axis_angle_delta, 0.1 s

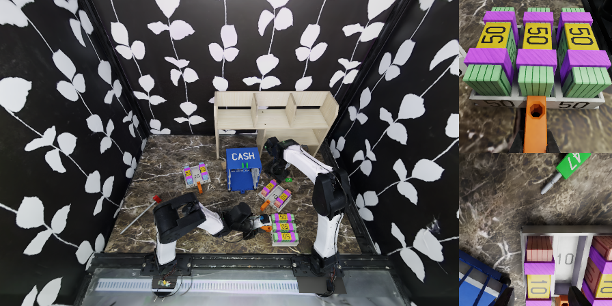R 357 -166 90, 2 -2 -100, -72 -70 0, 50. L 142 -96 19, 3 -83 -56, -100 -3 0, 16. Camera -134 55 883, 64 0 -77, 1 -100 1

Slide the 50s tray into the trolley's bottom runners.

right gripper: 4.7
left position: 0.0 0.1 0.2; rotation: 0.31 0.29 0.90 0.5; gripper: 0.0
